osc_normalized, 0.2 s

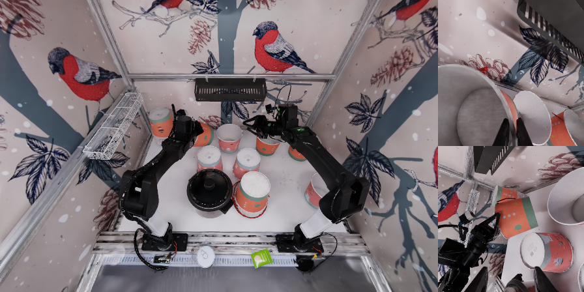R 414 -71 343, 50 79 -35, 18 -49 -85, 46. L 497 174 276, 92 -24 -32, -1 -82 57, 6. Camera -152 55 849, 66 1 -75, 1 -100 0

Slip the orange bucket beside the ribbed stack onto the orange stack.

[0.000, 0.000, 0.000, 0.000, 0.000, 0.000, -0.02, -0.184, -0.032, 0.109, -0.347, -0.081, -0.036, 0.97]
